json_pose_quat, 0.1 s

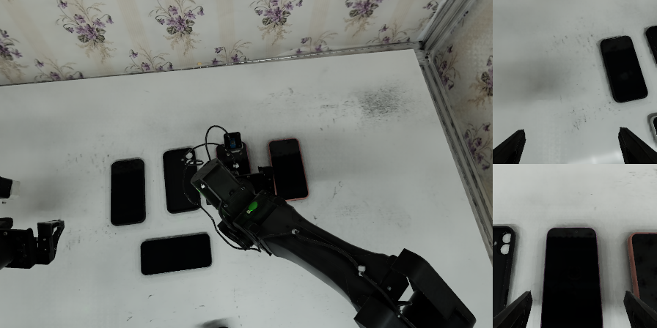R 432 -28 52, 66 -3 -75, 0 -100 3, 92. L 356 353 133, 58 -11 -81, -18 -98 0, 92. Camera 174 -15 761, 37 -5 -93, -13 -99 0
{"right": {"position": [0.432, -0.028, 0.052], "rotation": [0.016, 0.935, 0.005, 0.355], "gripper": 0.092}, "left": {"position": [0.356, 0.353, 0.133], "rotation": [0.029, 0.947, -0.088, 0.308], "gripper": 0.092}}

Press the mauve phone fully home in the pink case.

{"right": {"position": [0.425, -0.025, 0.064], "rotation": [0.002, 0.938, 0.005, 0.347], "gripper": 0.093}, "left": {"gripper": 0.093}}
